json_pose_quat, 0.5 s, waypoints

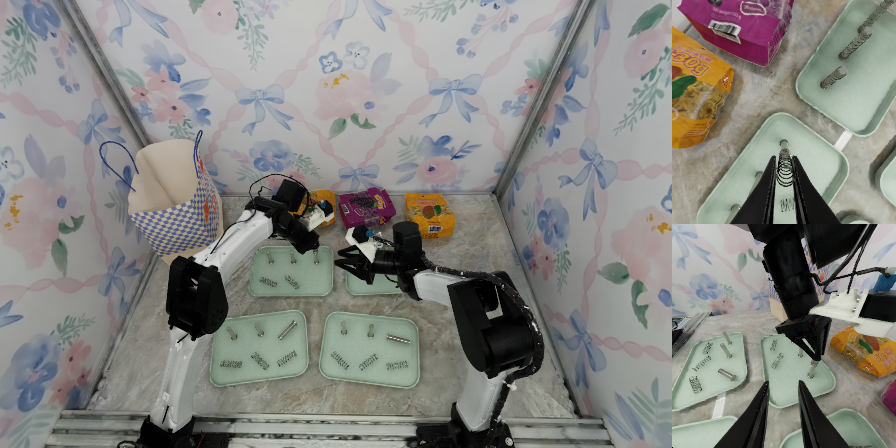R 390 -58 156, 29 93 -23, 95 -31 -3, 30. L 486 17 96, 25 -41 -88, -82 -57 4, 16. Camera -103 -56 878, 64 1 -76, -3 -100 -3
{"right": {"position": [0.390, -0.058, 0.156], "rotation": [0.374, -0.640, -0.453, -0.495], "gripper": 0.030}, "left": {"position": [0.486, 0.017, 0.096], "rotation": [0.130, 0.860, -0.446, 0.211], "gripper": 0.016}}

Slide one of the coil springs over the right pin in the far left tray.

{"right": {"rotation": [0.374, -0.640, -0.452, -0.495], "gripper": 0.031}, "left": {"position": [0.485, 0.018, 0.076], "rotation": [0.125, 0.849, -0.466, 0.213], "gripper": 0.000}}
